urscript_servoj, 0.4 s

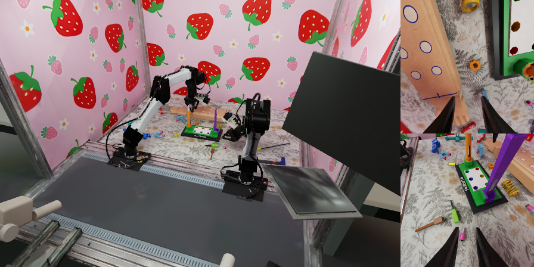R joints 8 74 29 -19 -46 -53, 228 -151 76, 21 76 -61, 95 -30 -4, 31. L joints -23 144 144 -89 4 77, 434 106 92, -3 -8 -100, -98 18 1, 45. Camera -871 -350 872, 78 25 -58, 30 -95 0
servoj([0.1445, 1.2849, 0.5143, -0.3323, -0.8099, -0.9182]) # right
rq_move(173) # right
servoj([-0.4069, 2.5127, 2.5106, -1.5609, 0.0757, 1.3454]) # left
rq_move(135) # left

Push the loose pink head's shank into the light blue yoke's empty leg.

servoj([0.1716, 1.0289, 0.2965, -0.2678, -0.5841, -0.7116]) # right
rq_move(172) # right
servoj([-0.4124, 2.3689, 2.2017, -1.5001, -0.2054, 1.1708]) # left
rq_move(134) # left
